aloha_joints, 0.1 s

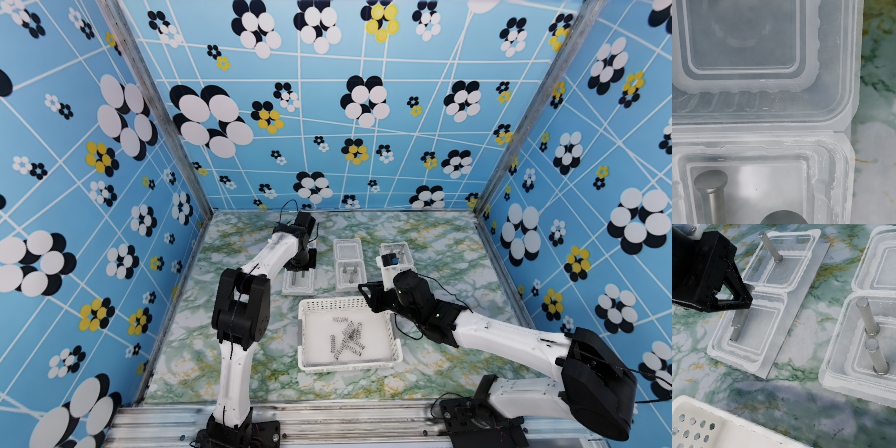R joints 42 75 39 7 3 33, 303 -46 169, 68 54 -49, 33 -83 -45, 30. L joints -22 126 105 -54 -2 -15, 451 134 68, 22 -5 -97, -12 -99 2, 11. Camera -74 84 878, 66 -7 -75, -10 -99 1
[-0.378, 2.203, 1.825, -0.950, -0.034, -0.253, 0.11, 0.739, 1.318, 0.678, 0.130, 0.054, 0.568, 0.32]

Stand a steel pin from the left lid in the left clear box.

[-0.374, 2.150, 1.918, -1.047, 0.022, -0.327, 0.00, 0.739, 1.318, 0.678, 0.130, 0.054, 0.568, 0.34]
